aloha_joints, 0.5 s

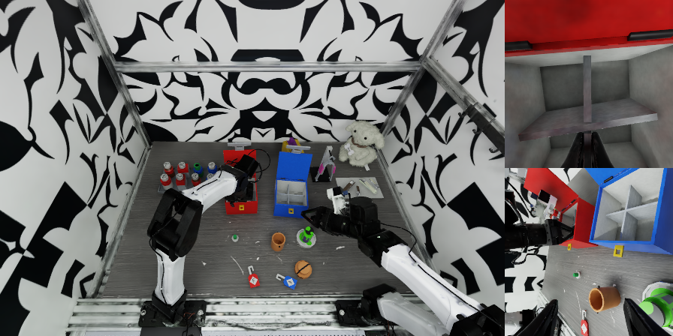R joints 17 55 30 -9 -31 44, 258 -130 160, 51 70 -49, 12 -63 -77, 62. L joints -30 113 85 -42 -9 -28, 393 105 67, 33 -3 -94, -3 -100 2, 6. Camera -128 72 892, 63 -1 -78, -1 -100 1
[-0.518, 1.967, 1.475, -0.741, -0.152, -0.481, 0.06, 0.301, 0.967, 0.520, -0.157, -0.539, 0.763, 0.69]

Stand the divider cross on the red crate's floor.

[-0.518, 1.961, 1.471, -0.731, -0.148, -0.481, 0.18, 0.301, 0.967, 0.520, -0.157, -0.539, 0.763, 0.69]
